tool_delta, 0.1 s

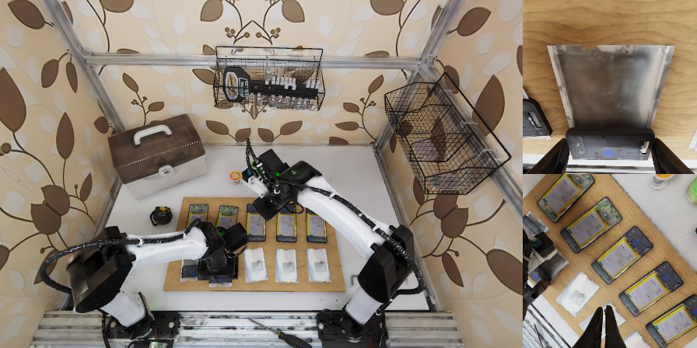R 13 691 403, -29 93 21, 69 5 72, 2. L -123 859 259, 0 100 -6, 100 0 4, 72. Camera 894, 1 79 61, 100 -1 0

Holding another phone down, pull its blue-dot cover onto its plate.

L500500501500500500458
